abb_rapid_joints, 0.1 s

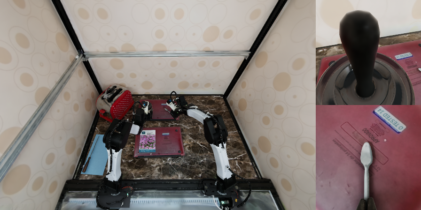R joints 23 135 103 -26 -11 -19, 519 -54 34, 42 39 -82, 69 -72 1, 5. L joints -17 122 58 46 -1 -1, 527 140 80, 91 -27 -30, -28 -96 0, 63. Camera -105 66 907, 63 0 -77, 0 -100 0
T_ROB_R: MoveAbsJ [23.0,134.9,103.4,-25.5,-11.3,-18.5], vmax, fine, tool0;
T_ROB_R: g_MoveTo 5.2;
T_ROB_L: MoveAbsJ [-17.1,121.9,58.1,46.2,-1.4,-0.6], vmax, fine, tool0;
T_ROB_L: g_MoveTo 63.5;

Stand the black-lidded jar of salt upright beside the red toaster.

T_ROB_R: MoveAbsJ [23.1,132.3,109.0,-34.1,-11.3,-18.2], vmax, fine, tool0;
T_ROB_R: g_MoveTo 0.0;
T_ROB_L: MoveAbsJ [-17.6,114.4,58.2,38.2,-6.3,-2.3], vmax, fine, tool0;
T_ROB_L: g_MoveTo 50.0;
